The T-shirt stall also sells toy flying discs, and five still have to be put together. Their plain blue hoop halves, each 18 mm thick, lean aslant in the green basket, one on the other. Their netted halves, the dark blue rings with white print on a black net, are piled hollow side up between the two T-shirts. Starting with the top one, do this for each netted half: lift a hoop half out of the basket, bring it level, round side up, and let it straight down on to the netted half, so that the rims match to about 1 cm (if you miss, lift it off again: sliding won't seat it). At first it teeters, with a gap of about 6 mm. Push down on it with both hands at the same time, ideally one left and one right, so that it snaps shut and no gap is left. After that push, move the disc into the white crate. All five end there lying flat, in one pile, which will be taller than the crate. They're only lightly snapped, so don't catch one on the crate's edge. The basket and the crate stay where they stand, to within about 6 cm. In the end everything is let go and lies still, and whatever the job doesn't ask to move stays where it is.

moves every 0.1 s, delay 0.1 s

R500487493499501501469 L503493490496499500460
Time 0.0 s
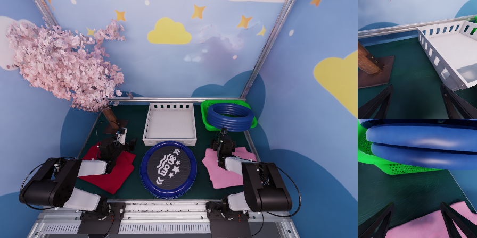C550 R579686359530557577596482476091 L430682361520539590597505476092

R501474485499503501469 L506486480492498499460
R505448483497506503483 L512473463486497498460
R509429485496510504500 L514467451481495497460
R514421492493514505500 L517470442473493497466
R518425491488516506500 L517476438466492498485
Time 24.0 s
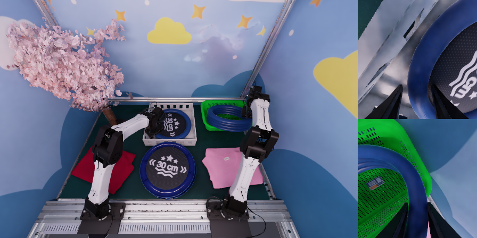C550 R625664389541588523583475450038 L469696374500597522575485565057

R500473498505500500490 L501460497
R493454492512498501490 L500435497
R485439486518496502490 L500413498503500500500
R469441475522493503490 L500404489506504499500
R458449472525490503490 L498408475508508499500
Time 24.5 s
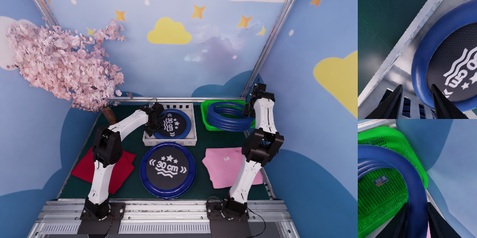C550 R623653384540587530584480449038 L469684373498598520575488565057

R449473473524487503490 L492432451506514501500
R446490478523486502490 L491445441508518501500
R441500481520484502490 L492455440509521500500
R439502481518484502490 L495458446512522498500
R442501476515485501490 L498459452514522496500
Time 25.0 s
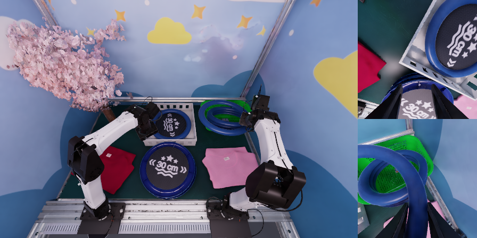C550 R603645364532579553590493457038 L465668350499598518585492551057

R443502471512486501490 L499461453515522496500
R443506467508487501490 L499461454515522496460
R444511464505488502490 L499462453514522496460
R444515461503490502490 L498463452513522496471
R446517457501492502490 L495466449512522497492
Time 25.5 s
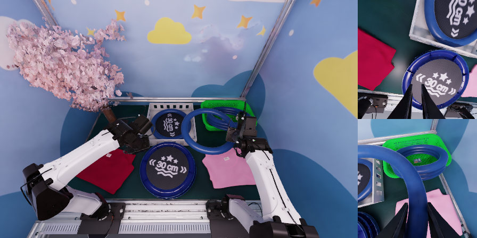C550 R579647347519572567597496477038 L462659326506597524596488525016

R447519454499493502490 L494469454511519498500
R450521453498495502490 L493473459510517498500
R452525456498497502490 L495478478509510498500
R454528460497499501490 L495484493508505499500
R456531468497502500490 L497486504508501499500
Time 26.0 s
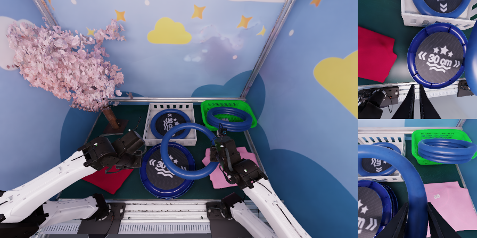C550 R553652327502570571600498499038 L461653307513596526599486502011

R458530475499505500490 L498487507508500498500
R460530484500507499490 L500487507508500497500
R460531489501508500490 L500487507508501497500
R464526496503508501490 L501487506508501497500
R466523499504507502490 L502488505506501497500
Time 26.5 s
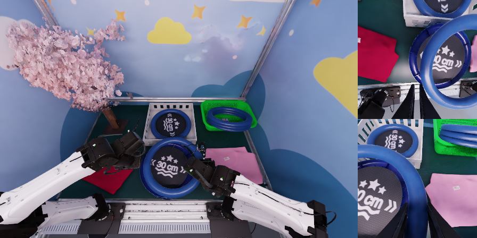C550 R533664316499574568600494507038 L460652308512595528599487502011

R478512503505507504490 L503492504504500497500
R488505505505506503490 L503495504502500498500
R496500505504506503490 L503496503
R499500504504504501490 L502496502
R500501503503503500490 L502497501
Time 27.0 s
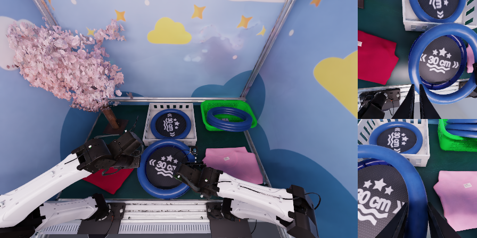C550 R526668315500573569600497503038 L460651308514594532599485500011

R500502503503503499490 L501497501
R500502502502502499490
R500503501
R501502501
hold
